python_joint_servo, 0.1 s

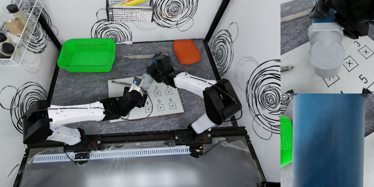R joints 28 88 51 -4 -2 66, 374 -99 131, 65 38 -66, -32 -64 -70, 58. L joints -71 80 47 -5 -35 -24, 219 -23 174, 76 -42 -50, -48 -88 1, 74. Camera -158 -16 858, 47 -1 -88, -6 -100 -2
right.servo_j([0.491, 1.537, 0.893, -0.074, -0.042, 1.155])
right.gripper.move(0.058)
left.servo_j([-1.233, 1.395, 0.824, -0.092, -0.608, -0.421])
left.gripper.move(0.074)

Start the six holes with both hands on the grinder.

right.servo_j([0.490, 1.537, 0.896, -0.070, -0.042, 1.151])
right.gripper.move(0.016)
left.servo_j([-1.200, 1.457, 0.855, -0.060, -0.584, -0.402])
